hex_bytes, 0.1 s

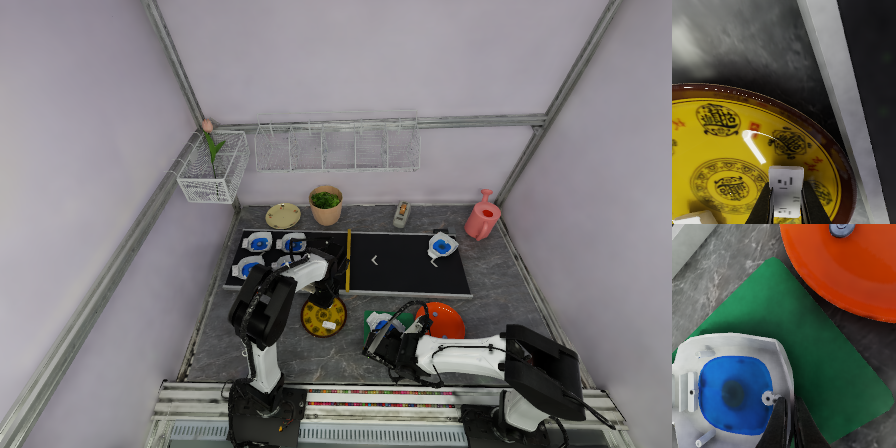R 165 870 269, 13 84 53, 71 29 -64, 6. L -57 870 395, 0 100 -2, 46 1 89, 18. Camera 894, -2 76 65, 100 3 0

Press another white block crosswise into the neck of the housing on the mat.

800800800800800800FFF7FE7F5760800800800FFF
